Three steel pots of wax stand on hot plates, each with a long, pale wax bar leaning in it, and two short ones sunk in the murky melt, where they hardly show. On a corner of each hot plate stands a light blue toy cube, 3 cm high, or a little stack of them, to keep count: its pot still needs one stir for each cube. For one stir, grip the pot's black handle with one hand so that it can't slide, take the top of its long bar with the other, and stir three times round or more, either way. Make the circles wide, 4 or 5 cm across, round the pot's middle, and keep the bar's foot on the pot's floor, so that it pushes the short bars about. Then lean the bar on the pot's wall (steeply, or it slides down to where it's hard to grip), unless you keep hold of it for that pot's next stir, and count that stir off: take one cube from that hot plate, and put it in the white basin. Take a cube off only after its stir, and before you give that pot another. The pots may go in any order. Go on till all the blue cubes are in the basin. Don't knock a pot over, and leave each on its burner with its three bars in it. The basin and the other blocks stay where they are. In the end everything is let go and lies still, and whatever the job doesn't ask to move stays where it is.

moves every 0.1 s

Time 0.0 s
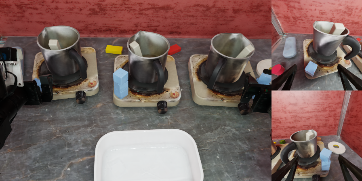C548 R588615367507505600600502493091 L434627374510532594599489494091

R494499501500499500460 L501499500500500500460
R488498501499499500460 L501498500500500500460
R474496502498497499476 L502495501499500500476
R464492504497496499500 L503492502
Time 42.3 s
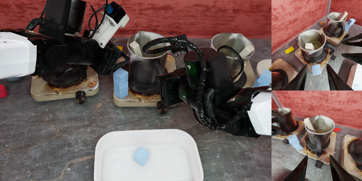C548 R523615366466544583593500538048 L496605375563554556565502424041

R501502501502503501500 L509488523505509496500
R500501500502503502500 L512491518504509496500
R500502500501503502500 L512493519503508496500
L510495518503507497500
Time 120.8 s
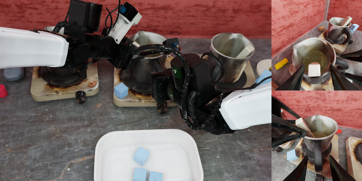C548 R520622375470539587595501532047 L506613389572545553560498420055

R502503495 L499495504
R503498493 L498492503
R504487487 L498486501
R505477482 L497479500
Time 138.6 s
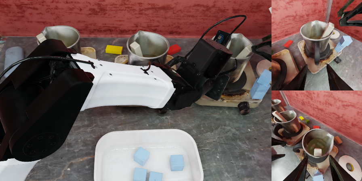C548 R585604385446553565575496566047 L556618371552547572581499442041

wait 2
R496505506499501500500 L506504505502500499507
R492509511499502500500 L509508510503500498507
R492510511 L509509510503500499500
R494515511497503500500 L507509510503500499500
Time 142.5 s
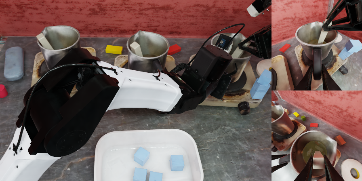C548 R580612398452564560578499563023 L562624379553540575582499443017

R489500529483500489490
R483501519486500491490
R481502513490501493490
R480502496493501496490
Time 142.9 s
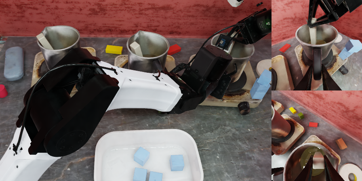C548 R573612406458574552577499564023 L562624379553540575582499443017

R479502488495502498490
R482502479496501500490
R482502470496500502490
R489503464495499503490
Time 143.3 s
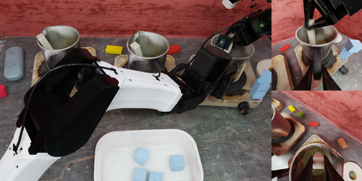C548 R570612403461575554578495563023 L562624379553540575582499443017

R498502463495500503490
R510501469495500503490
R519501475494500503490
R524501486495500503490
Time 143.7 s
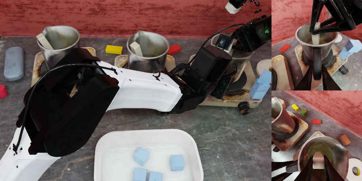C548 R572612397460575553578498562023 L562624379553540575582499443017

R527500494496499501490
R522500505496499500490
R515499516497498499490
R503499522
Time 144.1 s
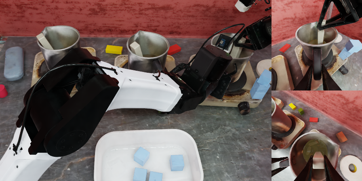C548 R578612400459576551579501562023 L562624379553540575582499443017

R495499522
R486500515
R478500510
R473501499
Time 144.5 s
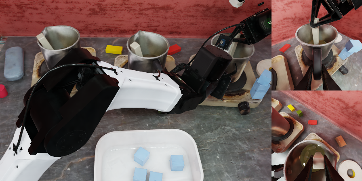C548 R574612405460576551578499563023 L562624379553540575582499443017

R473501492
R481502482
R487503472497501502490
R495502466496501502490
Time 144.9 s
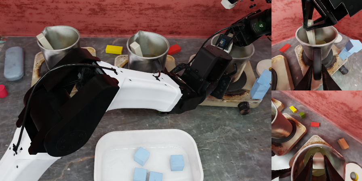C548 R570612403460574554577496563023 L562624379553540575582499443017

R503501465496501502490
R513501470495500502490
R521501476495500502490
R525501487495500502490
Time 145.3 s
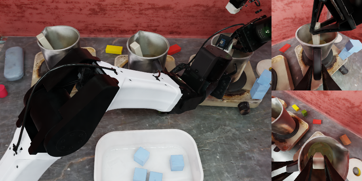C548 R572612397459574553578499563023 L562624379553540575582499443017

R528500495496500500490
R521499506496499499490
R515499517497498499490
R503499522
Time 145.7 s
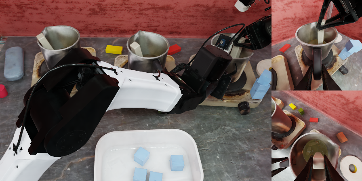C548 R578612400459576551578501562023 L562624379553540575582499443017

R495499522
R486500514
R478501510
R474501499
